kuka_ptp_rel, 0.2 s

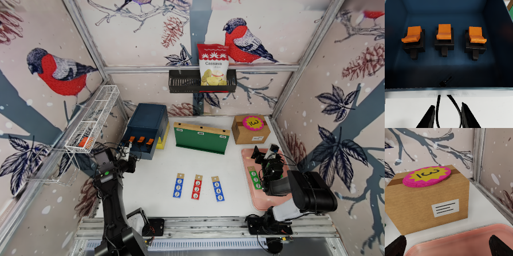R joints -4 89 11 70 8 6, 362 -352 127, 97 -20 -15, -22 -97 -9, 96. L joints 29 54 45 -37 29 27, 275 366 196, 75 -12 -66, -16 -99 0, 28. Camera -116 61 899, 64 0 -77, -1 -100 -1

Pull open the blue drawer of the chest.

L: PTP_REL {A1 -0.20, A2 -0.05, A3 -0.03, A4 0.05, A5 -0.14, A6 -0.16}
L: GRIP(17.1)
